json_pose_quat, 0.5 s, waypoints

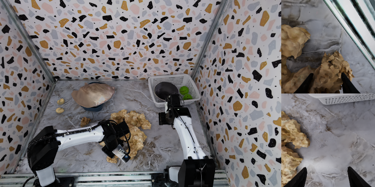R 287 -306 165, 38 -1 -92, -1 -100 1, 66. L 141 -10 64, -15 -10 -98, -75 66 5, 46. Camera -130 -106 930, 63 -6 -78, -5 -100 4
{"right": {"position": [0.287, -0.306, 0.165], "rotation": [0.003, 0.981, -0.003, 0.195], "gripper": 0.066}, "left": {"position": [0.141, -0.010, 0.064], "rotation": [0.091, 0.409, -0.908, 0.013], "gripper": 0.046}}

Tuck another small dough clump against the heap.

{"right": {"position": [0.287, -0.307, 0.165], "gripper": 0.065}, "left": {"position": [0.140, -0.038, 0.062], "rotation": [0.089, 0.419, -0.903, 0.036], "gripper": 0.044}}
